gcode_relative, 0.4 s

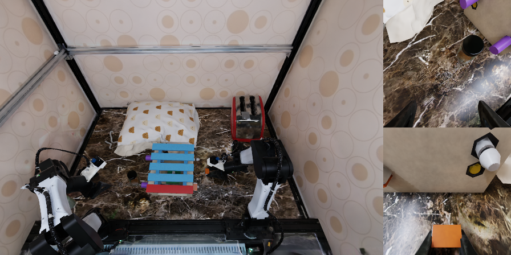R 261 -149 21, 3 87 -50, 100 -4 0, 31. L 170 325 135, 46 -37 -81, -63 -77 0, 77. Camera -151 -56 866, 64 -1 -76, -1 -100 0

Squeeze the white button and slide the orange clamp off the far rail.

T1 G91 G1 X0.0 Y0.0 Z0.0 A0.0 B0.0 C0.0 S25.8
T2 G91 G1 X13.8 Y-31.7 Z-5.7 A-0.4 B-0.7 C-8.8 S77.3
